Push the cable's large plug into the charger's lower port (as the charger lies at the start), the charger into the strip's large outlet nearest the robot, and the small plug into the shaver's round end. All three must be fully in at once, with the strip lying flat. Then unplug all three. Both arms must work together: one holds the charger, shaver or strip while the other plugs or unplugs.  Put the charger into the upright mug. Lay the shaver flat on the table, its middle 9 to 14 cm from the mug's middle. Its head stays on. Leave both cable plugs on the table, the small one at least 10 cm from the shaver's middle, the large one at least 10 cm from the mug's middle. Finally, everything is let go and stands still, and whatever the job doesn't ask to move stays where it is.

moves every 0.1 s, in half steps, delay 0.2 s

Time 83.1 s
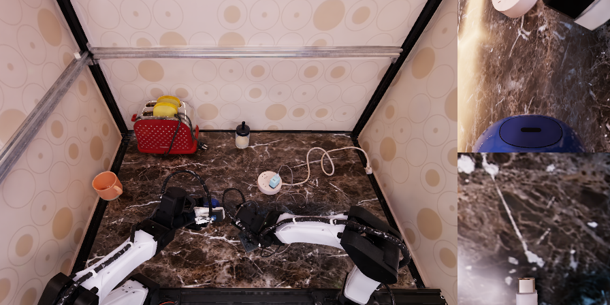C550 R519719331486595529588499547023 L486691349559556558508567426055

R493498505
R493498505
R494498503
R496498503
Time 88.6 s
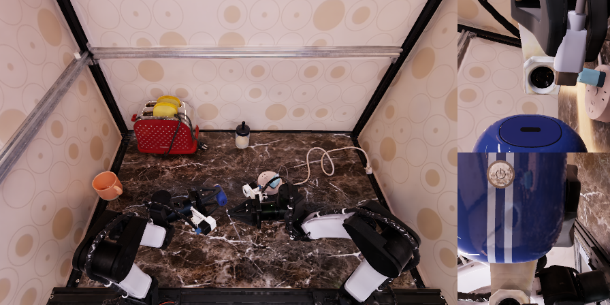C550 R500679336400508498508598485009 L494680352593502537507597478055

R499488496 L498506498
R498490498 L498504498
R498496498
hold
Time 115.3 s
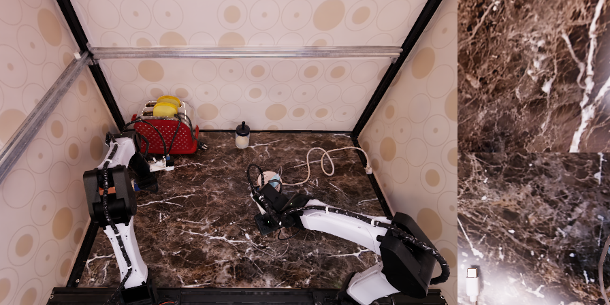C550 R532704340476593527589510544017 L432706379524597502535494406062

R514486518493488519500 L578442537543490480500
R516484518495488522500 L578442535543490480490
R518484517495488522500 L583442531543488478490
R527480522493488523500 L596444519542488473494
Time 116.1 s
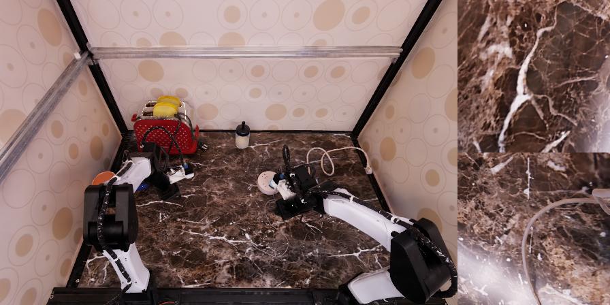C550 R544701348463590521587525543010 L453705371538591516543498410043

R516472528499490522500 L586438524540492475500
R512472528499488524500 L585434530542490473490
R515478526495486524500 L587432532544488470490
R524478531493488525500 L598436519543488467494
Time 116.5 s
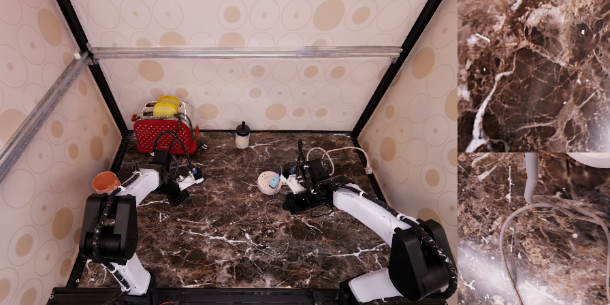C550 R550698352456588520585532543007 L464706367543588521546499411033

R517482526495490522500 L587430526540492471500
R513482522495488524493 L587426532542492469490
R515482522495488526493 L591424530543490467490
R522478531494490527500 L603428518543488465495
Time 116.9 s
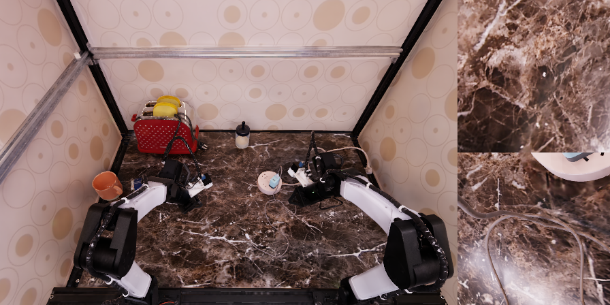C550 R556696356450585518582539542000 L475707362548583528550500413023

R517482526497492524500 L585426526540490469500
R506484527497490524500 L583422531543488467491
R502488533494490527500 L589418532545486466491
R504490543494490529500 L602420520545486464495
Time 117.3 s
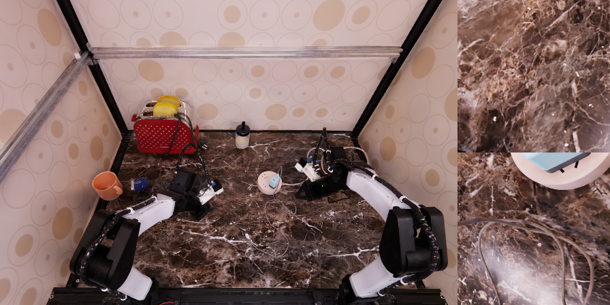C550 R562694360444582515579546541000 L486708358553578533553500415014

R503492535497494526500 L588414524543488465500
R495494536496494528500 L585408530544486461492
R486494541494492529500 L591406530544484459492
R486498557493494533500 L607408518544484456500
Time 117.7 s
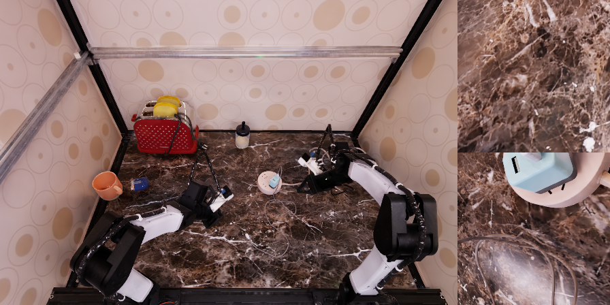C550 R564694366438578512574553541000 L496710354556573539555502417000

R490500543494496527500 L590410520540488461500
R488500541494496531500 L588420536538484457500
R487496549493496533500 L594424549539482451500
R488498557493496535500 L596428549539484451500
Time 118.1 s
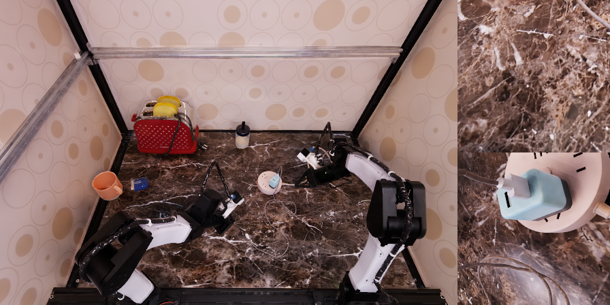C550 R563695373431572509569561540000 L507709351560566546558504419000

R490504557493498535500 L599428558539486447500
R489502551491498535500 L595418577544484443500
R489500553491498537500 L599414592546484440500
R489496537494498531500 L587394576544488443500
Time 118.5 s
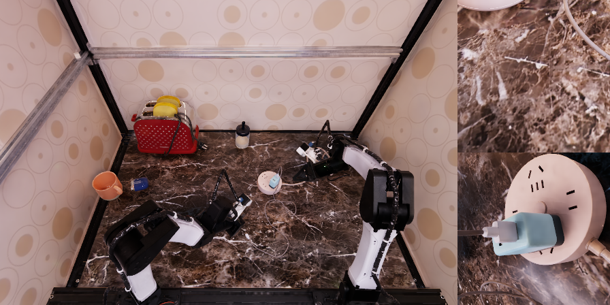C550 R563697382424565506562569539000 L516717355561559553563504423000

R492496517495500526500 L567376555539494449500
R492492501495500520500 L546380532532496460500
R493496521495500524500 L558394546532496458500
R495502538494500527500 L571408558532494458500
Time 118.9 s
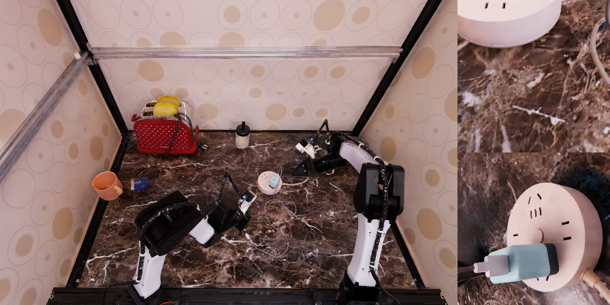C550 R562697386420559504556574537000 L522718361564548560567503426000

R496506548492500529500 L580416563534494456500
R495510534490500527500 L568414551532496458500
R495508522491500525500 L563404545529498462500
R494504513493500523500 L553406537527498465500
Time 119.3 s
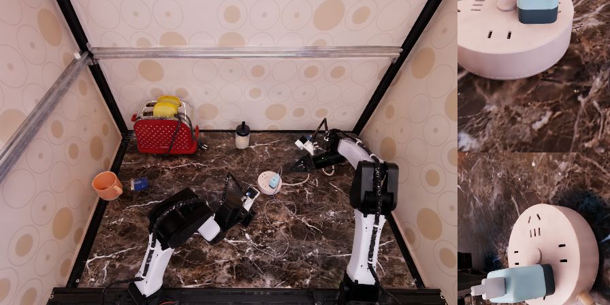C550 R562699393416554503552578536000 L528719368565541564569502428000

R496506514495502522500 L552408535524498469500
R498508514495502520500 L548410531524500471500
R500510514495502520500 L547410528522500471500
R500508514496502518500 L543412524522500473500
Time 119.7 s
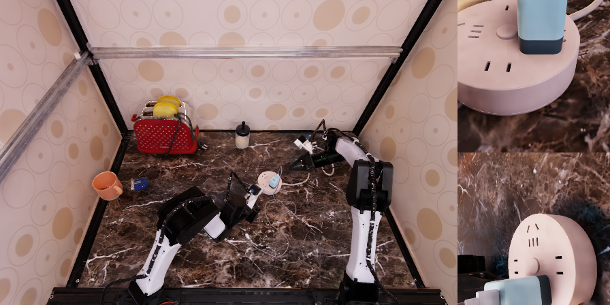C550 R561700394414551501548580535000 L532719372565538566570502429000

R499510510496502518500 L541414524522500473500
R499510506496502516500 L541416524522500475500
R499512506498502516500 L541418522520500474500
R499510506498502514500 L538416519520500474500
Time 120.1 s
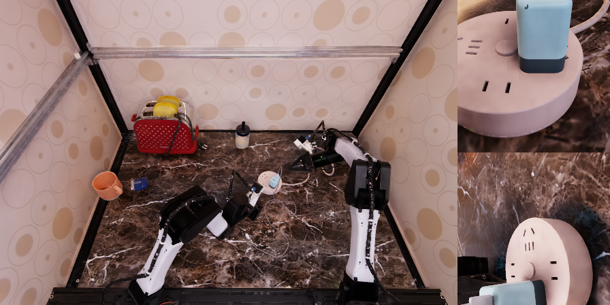C550 R561701395413550501547581534000 L534719374566536566570502429000

R499508506498502514500 L534416515519502476500
R499508506498502514500 L531418512519502476500
R499508506498502514500 L529418510519502476500
R499508506498502514500 L529418510519502476500
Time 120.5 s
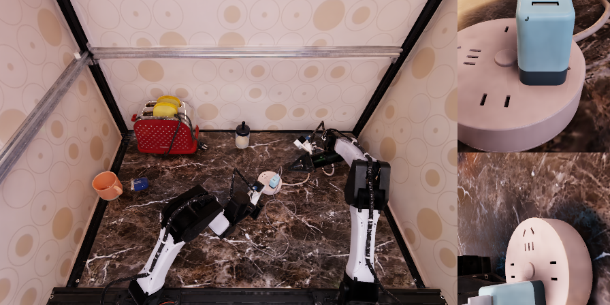C550 R561701395413550501547581534000 L535719375566536566571501429000

R499508506498502514500 L531418510519502476500
R501506506498502512500 L529420510517502476500
R501500506501502508500 L523428507517500480500
R499492504 L513442506514500484500
R498492502 L507454505512500487500
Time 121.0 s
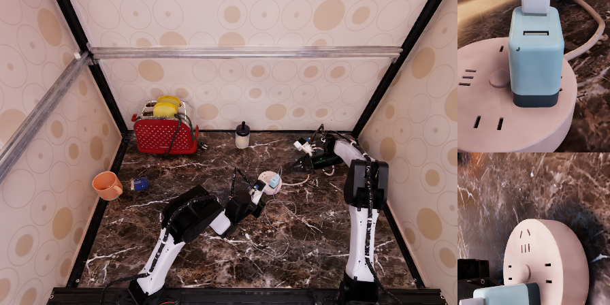C550 R562703395411545501543584533000 L538715376568530567570500429000

R498494502 L503462506507500491500
R500496500 L501472504505498495500
L499482504
L498496502
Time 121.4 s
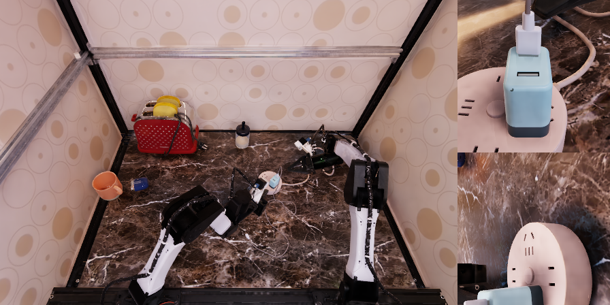C550 R561703396410544501542585533000 L539710376569524568570500429000

L498506500
L498508500
L498508500
L498508500
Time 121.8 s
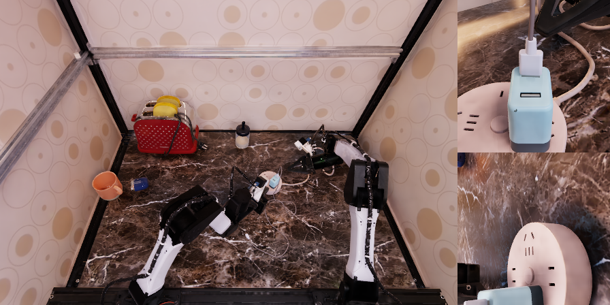C550 R561703396410544501542585533000 L539708377569522569571500429000

L498508500
L498508498
L498508498
L498508500
L498508500
L500506498
L500506500
L500504500
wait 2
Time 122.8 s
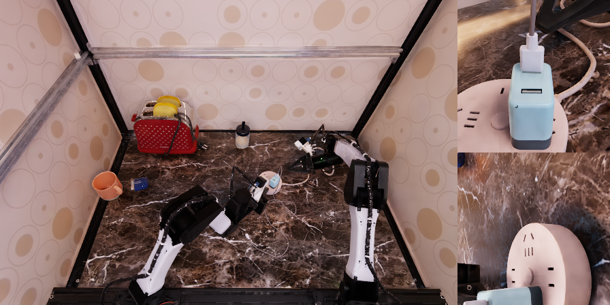C550 R561702396410544501542585533000 L539709377569523569571500429000

hold
hold
hold
hold
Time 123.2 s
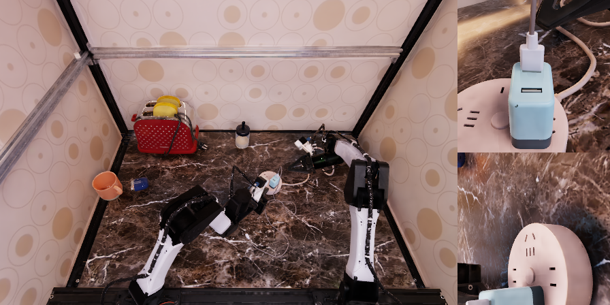C550 R561702396410544502542584534000 L539709377569523569571500429000

hold
hold
L500502500500502500540
L500502500500502500540
L500502500500502500532
L500502500500500500507
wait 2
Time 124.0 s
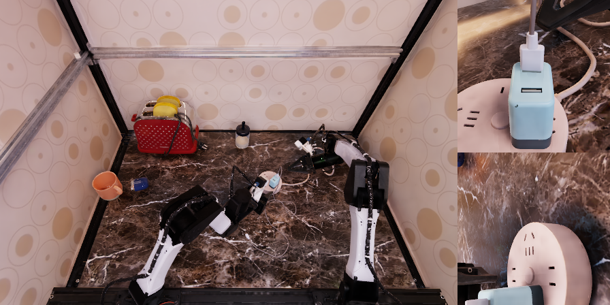C550 R561702396410544502542584534000 L539709377569523569571500429046

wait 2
R482508498 L504502503
R466514495 L509502507
R445522493 L514504514
R422524496 L518510519
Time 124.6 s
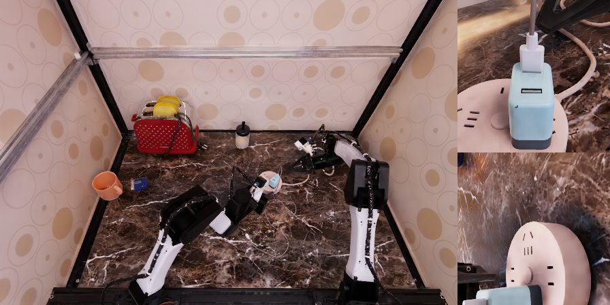C550 R561704395410544502542585532000 L539708377569523569571500429046

R427518502 L514518516
R444522511506504501500 L514524516
R461526517506506501500 L516524518496500503500
R478524517504506503500 L521522521
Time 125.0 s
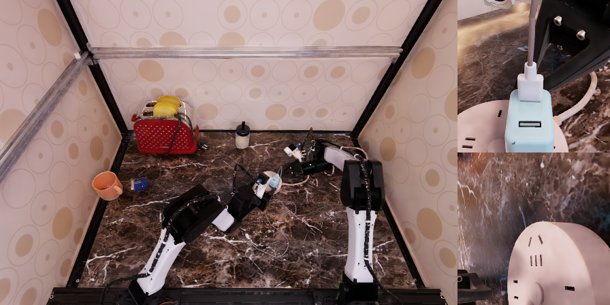C550 R549708391411545499542585532000 L542707380569521569571500429046

R486520516 L521524523
R488512515 L516520518495500505500
R491510509 L511518512495500505500
R498530500495500493500 L503516506495500505500
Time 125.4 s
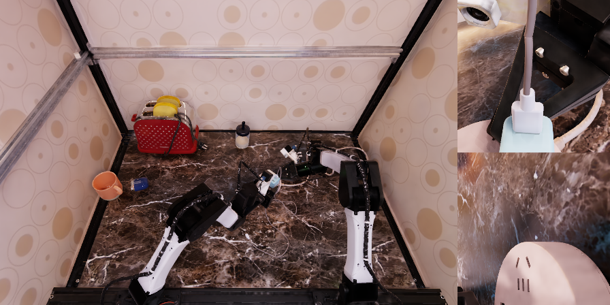C550 R547711393410544502543584533000 L546707384569520569571500429046

R503548492490500487500 L500514502496500503500
R505562491488500482500 L498514500
R503556490490500487500 L498514500
R504562488486500486500 L498512500
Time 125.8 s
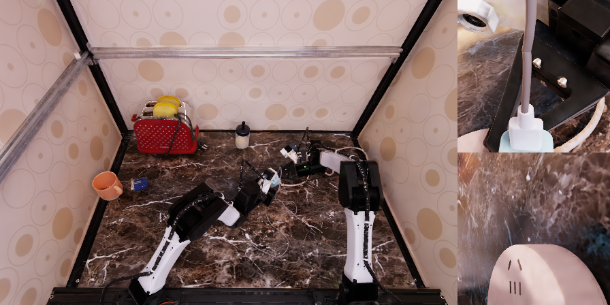C550 R548712393412548503546583532000 L547707384569521569571500429046

R506572485484500484500 L498512500
R506576485484500482500 L498510502
R508582483483500479500 L498510502
R509588481481502477500 L498508500
R511592479479502475500 L498506500
R511598477479502473500 L498504502
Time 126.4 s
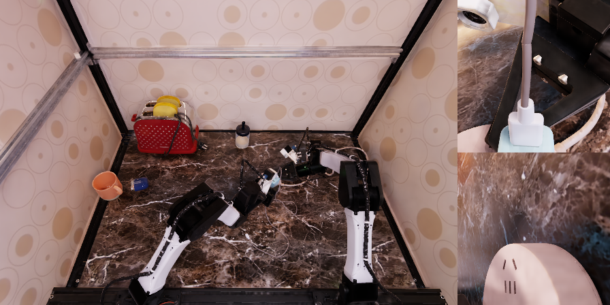C550 R548712393412548503546583532000 L547708384569522569571500429046

R513604478479500473500
R513602478479500473500 L500502502500500502460
R513602478479500473500 L498500502500500500460
R513602478479500473500 L500500500500500500474
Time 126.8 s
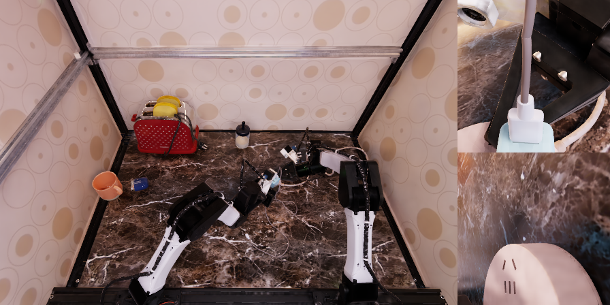C550 R548712393412548503546583531000 L547708384569523569571500429027

R513602478479500473500 L500500500500500500474
R513602478479500473500 L500500500500500500474
R513602478479500473500
R513602478479500473500
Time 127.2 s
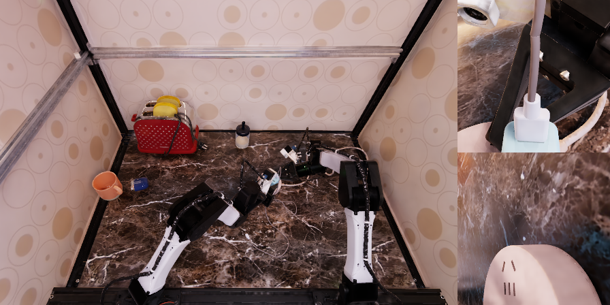C550 R548712393412548503546583531000 L547708385569523569571500429027

R513602478479500473500
R513602478479500473500
R513602478479500473500
R513602478479500473500
R513602478479500473500
R513602478479500473500
R513602478479500473500 L502470502507500493490
R513602478479500473500 L505438505514500486490
R513602478479500473500 L507410507519500478490
R513602478479500473500 L509380507526500471490
R513602478479500473500 L511352510533500464490
R513602478479500473500 L511354510533500466490
R513602478479500473500 L511356510533500466490
R513602478479500473500 L511356510533500466490
R513602478479500473500 L511356510533500466490
R513602478479500473500 L511356508533500466490
R513602478479500473500 L511356510533500466490
R513602478479500473500 L511348510533500464490
R513602478479500473500 L511350510533500464490
R513604476479500473500 L511356508533500466490
R513604476479500473500 L511326508540500459490
R513604476479500473500 L509328507540500459490
R512602473479500475500 L505340505538500461490
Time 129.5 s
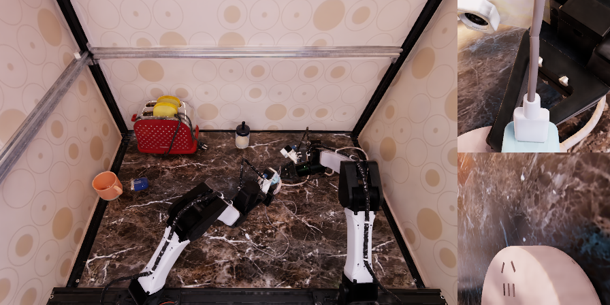C550 R548712393412548503547583532000 L548701385570516570571499429027

R512602473479500475500 L493436491522500485490
R512602473479500475500 L486512484509502507490
R511590477481500477500 L473544472511504526490
R509576479484500482500 L459548462517506537490
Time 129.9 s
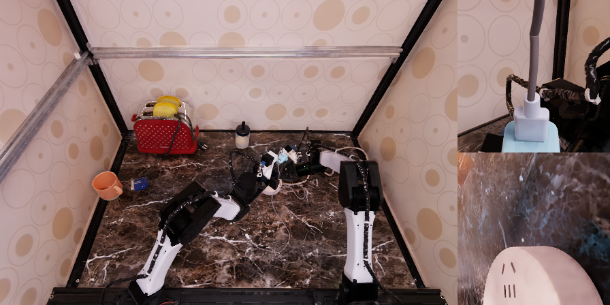C550 R548712393412548503547583532000 L549673386570484570570499429027

R508562483486500484500 L449546463527506542490
R506550485487500488500 L448546467532508545490
R504536488491500491500 L449556471536508547490
R503524490493500495500 L451566471535510551490
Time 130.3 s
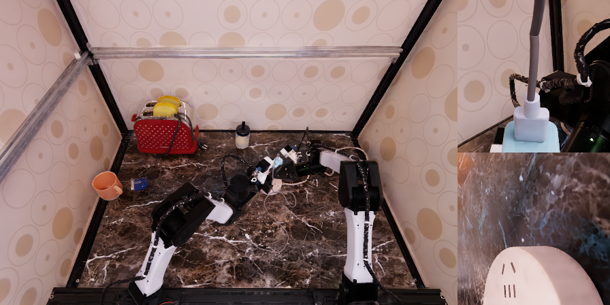C550 R548712393412548503547583532000 L541673381574485566567518428027

R501510494496500497500 L454570470535510551490
R501498496498500500500 L454568468535512551490
R507492495 L454564466538512549490
R513484496 L454564466538512549490
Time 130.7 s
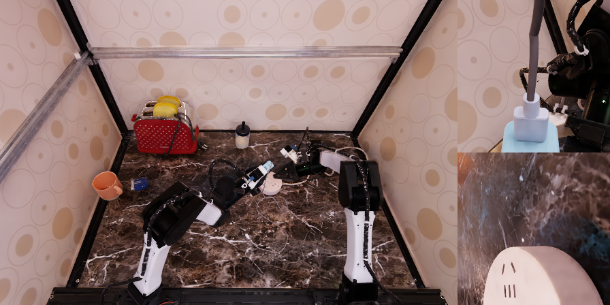C550 R548712393412548503547583532000 L533676378579487560559545433027

R525466495498500500514 L452566467536512549490
R537448497500500500506 L452568465536512549490
R534434490497502506505 L452570465534512549490
R523428479493504509500 L452572465534514549490
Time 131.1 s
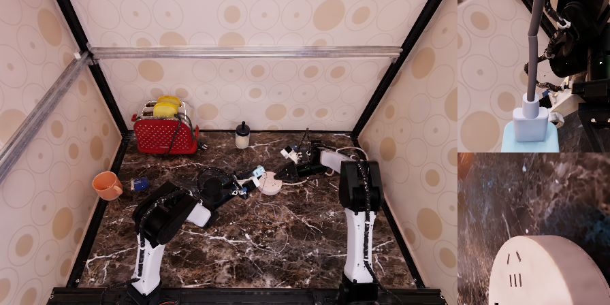C550 R550710392413548501547583529008 L525678375583490554545569443027

R490434454481508518509 L454574466532514549490
R464444437474510527507 L454574464530512548490
R466462449474510525500 L468570467517510539490
R455464458476512527506 L472574468513510538490
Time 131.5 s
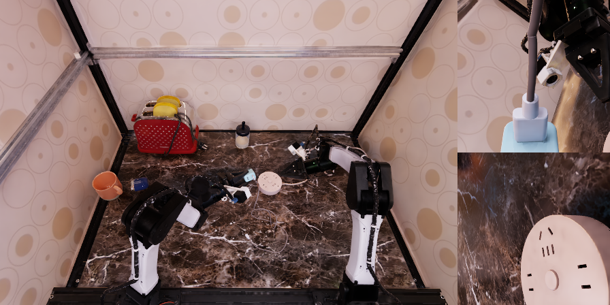C550 R553701386411545503545587522012 L517680372587493549529587460027

R451460459476514529506 L470580472513510540490
R458464464478512527500 L471584476503506537490
R454452468480512530506 L475582476498506532490
R452450469480514532506 L481580477494506527490
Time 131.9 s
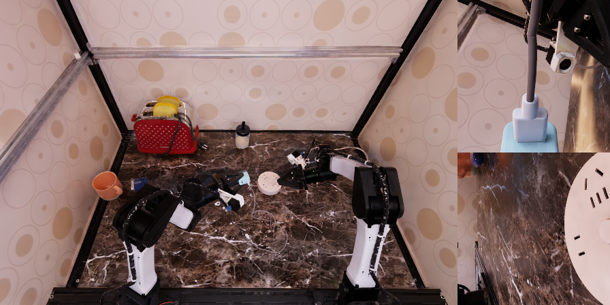C550 R547698375407537502537593505018 L512680370589496546517595475027

R460460470482510528500 L485580478489504523490
R456452470482510530506 L488578482483502520490
R455448476482512530506 L492572483480502515490
R461456473484510526500 L494568485478502513490
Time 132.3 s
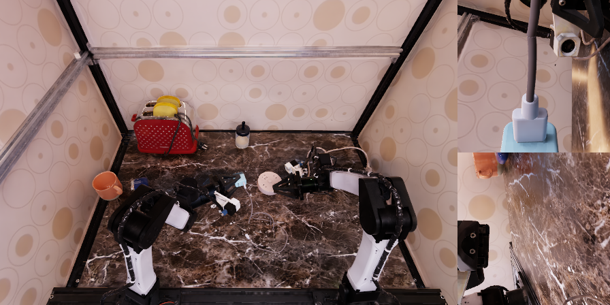C550 R541694368404527505527596492026 L511682369590499544510598482027

R458450482488508527500 L494568487478500513490
R461448493493510525500 L494570487476500511490
R461454487491508523500 L493562489478500511490
R471456494498506518500 L497546496485500508490
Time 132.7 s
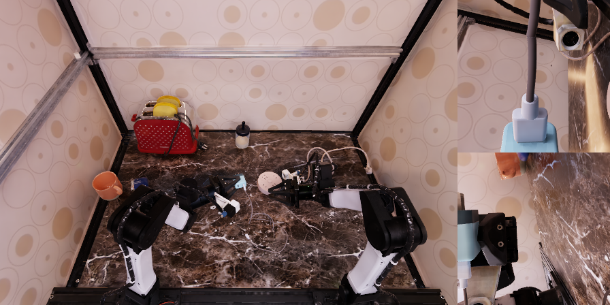C550 R535691360402518508516596478029 L510684367590502543507598480027

R473460508504506513500 L498534500489500505490
R474470513507508509500 L500522500494500503490
R472480510505506507500 L500514500
R475488507503506504500
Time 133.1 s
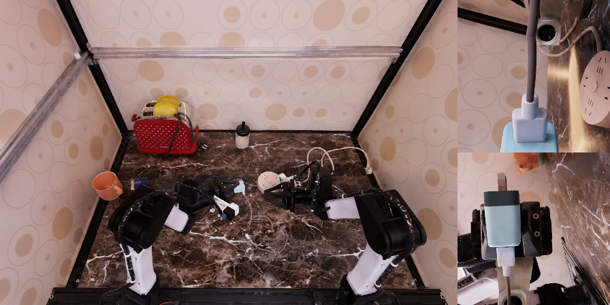C550 R531688358401512509509596473029 L510690367590508543504596473027

R479492509503506504500
R480498511504506503500
R480502511504504503500
R482506512
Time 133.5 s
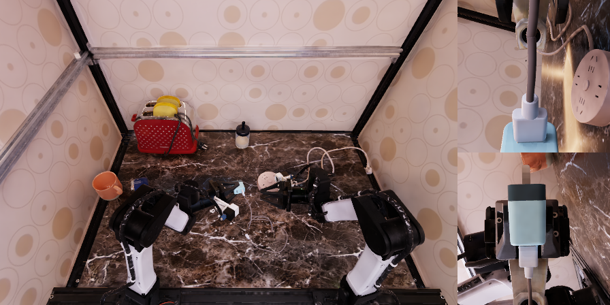C550 R528686357401510510507596473029 L510690367590509543504596473027

R486508512
R490510513
R492508513
R494508513
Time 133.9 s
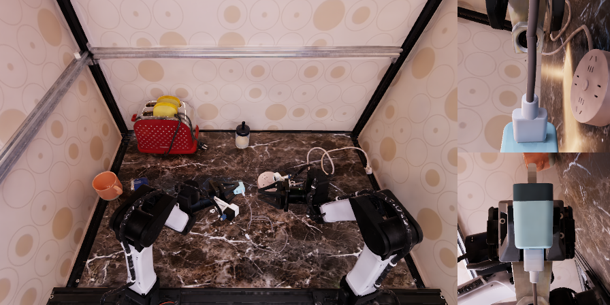C550 R526686357401510511507596473029 L510690367590509543504596473027

R494508511
R494508511
R495504509
R497498508
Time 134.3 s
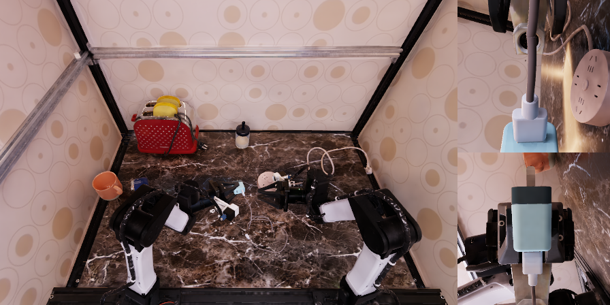C550 R526687358401510511507596472029 L510690367590509543504596473027

R497494508
R499494506
hold
hold
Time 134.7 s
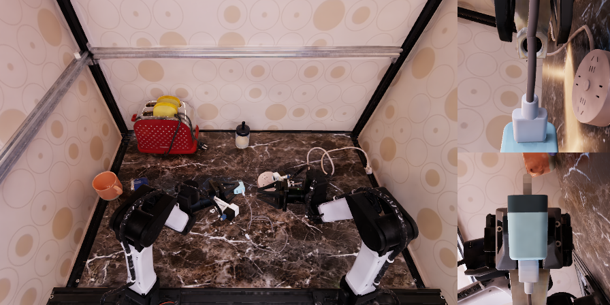C550 R526686359401509512506596474029 L510690367590508543504596473027

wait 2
R488502498
R476502499500498500500
R462502499
R458500500500496500500
R461498503
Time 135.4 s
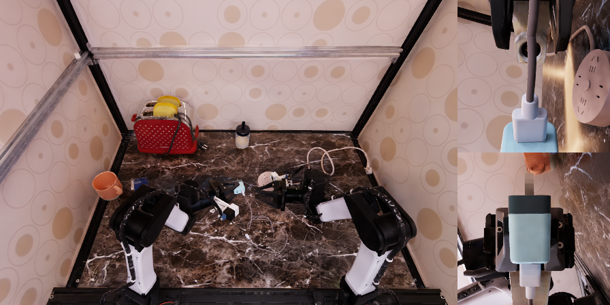C550 R522687358401509510506596474029 L510690367590508543504596473027

R469498506
R477502507
R481502508
R483502506
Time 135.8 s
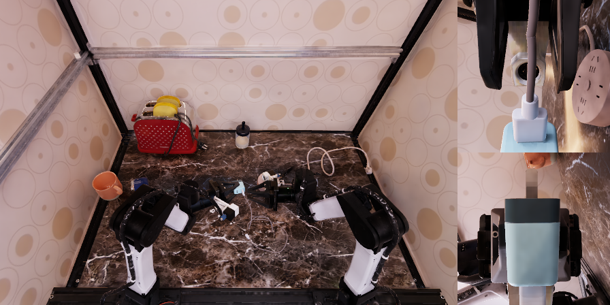C550 R516687358401509508507596474029 L510690367590508543504596473027

R487500504
R487500504
R485500504
R485500504
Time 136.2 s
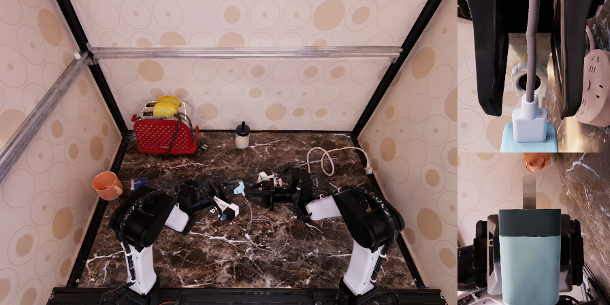C550 R514687358401510508507596474029 L510690367590508543504596473027

R492500503
R497500504
R499500504502502502470
R499500504502500502471
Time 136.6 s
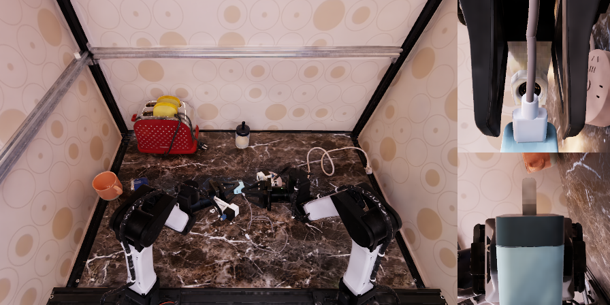C550 R512687358401510508507596474029 L510690367590508543504596473027

R500498502502500502488
R502498502500500500488
R502498502500500500488
hold
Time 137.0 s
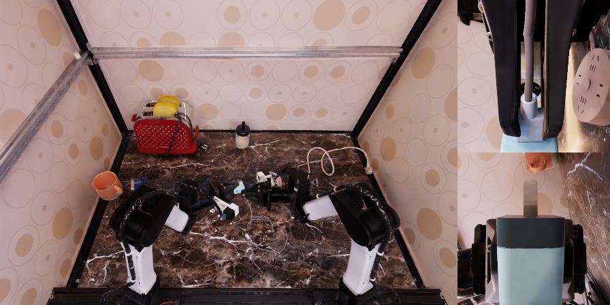C550 R512687359401509509506597475013 L509690367590508543504596473027

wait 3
R496490471500490502490 L492504515500492500490
R490484442502482502490 L484508532500484502490
R490480426503478504490 L476510541500478502490
R489476416503470504490 L467512552497472504490
R488474410505464507490 L455514567497462504490
R486474411505462507490 L452514570495460505490
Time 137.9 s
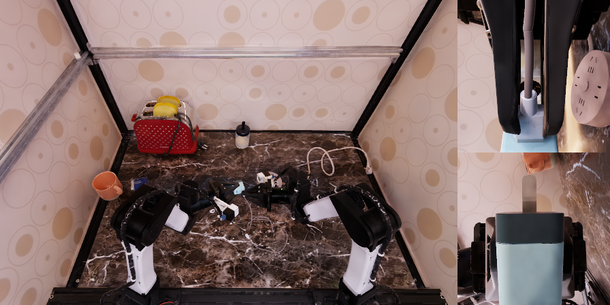C550 R512687358401509510507596474013 L510690366590508542504596473027

R485474403505456509490 L445518577495454505490
R486474397505454509490 L440520585493450507490
R491478416505462507490 L452516568495460505490
R503484446503476504490 L470510544497474504490
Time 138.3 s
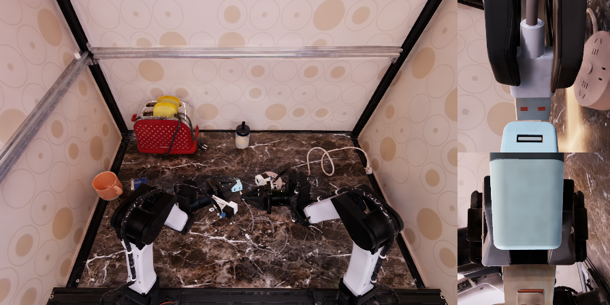C550 R510686349400507497508597476013 L504692373583510554506596473027

R505486462503484504490 L480506530498482502490
R503488466500490498490 L485502524498486502490
R501490466497492494490 L489498519500490502490
R505490466504486503490 L492498517500492502490
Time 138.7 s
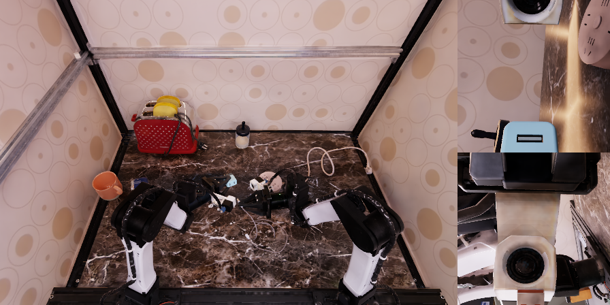C550 R510684346401506489508597476013 L502694377579512560507596472027

R510496471512482514490 L492496515500494500490
R509504477507486509490 L494494513500494500490
R505508480500494500490 L494494511
R504500482 L497496508
